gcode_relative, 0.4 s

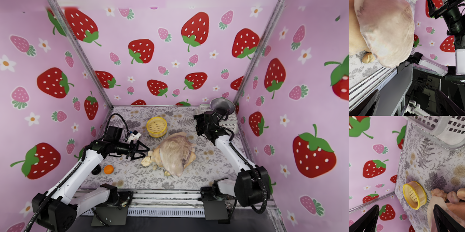R 376 -209 222, 77 30 -57, -53 -19 -82, 80. L 172 97 244, -4 -90 -43, -1 -43 90, 80. Camera -133 -60 899, 64 -1 -77, -4 -100 -2

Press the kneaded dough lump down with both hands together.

T1 G91 G1 X-0.2 Y0.3 Z-0.9 A0.2 B0.1 C-0.1 S79.9
T2 G91 G1 X0.0 Y0.0 Z0.0 A0.0 B0.2 C0.1 S79.9
